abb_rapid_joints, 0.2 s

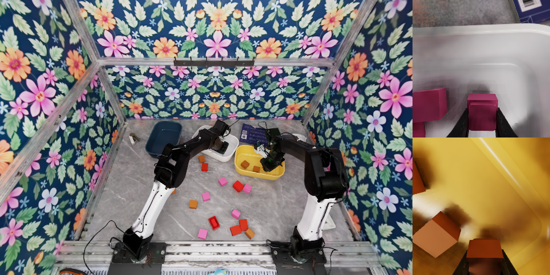R joints 8 109 73 -46 0 -26, 372 -262 34, 13 0 -99, 55 -83 7, 31. L joints -33 143 119 -34 0 -1, 504 -33 29, 43 -29 -86, -56 -83 1, 31. Camera -152 50 875, 65 0 -76, 0 -100 0
T_ROB_R: MoveAbsJ [7.8,108.9,73.3,-45.5,0.3,-26.0], vmax, fine, tool0;
T_ROB_R: g_MoveTo 31.3;
T_ROB_L: MoveAbsJ [-32.9,142.9,119.2,-34.2,0.3,-0.8], vmax, fine, tool0;
T_ROB_L: g_MoveTo 31.3;

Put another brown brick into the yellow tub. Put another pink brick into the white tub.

T_ROB_R: MoveAbsJ [7.8,108.3,74.4,-47.1,0.3,-26.0], vmax, fine, tool0;
T_ROB_R: g_MoveTo 44.5;
T_ROB_L: MoveAbsJ [-33.0,142.2,120.6,-35.8,0.0,-0.7], vmax, fine, tool0;
T_ROB_L: g_MoveTo 44.5;
